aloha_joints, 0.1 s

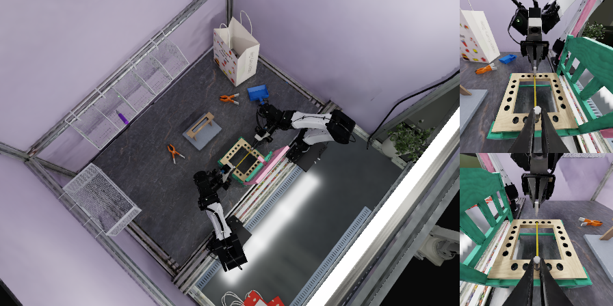R joints 17 64 24 -10 -66 -47, 170 -93 137, 0 95 -30, 100 0 -1, 9. L joints -24 65 28 -3 61 35, 170 59 163, -5 -95 -31, -100 4 3, 9. Camera -11 290 1498, 18 -20 -96, -74 -67 0
[-0.424, 1.137, 0.496, -0.051, 1.073, 0.605, 0.10, 0.290, 1.114, 0.418, -0.169, -1.150, -0.812, 0.10]

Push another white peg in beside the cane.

[-0.428, 1.138, 0.463, 0.001, 1.042, 0.592, 0.00, 0.285, 1.124, 0.390, -0.153, -1.102, -0.792, 0.00]
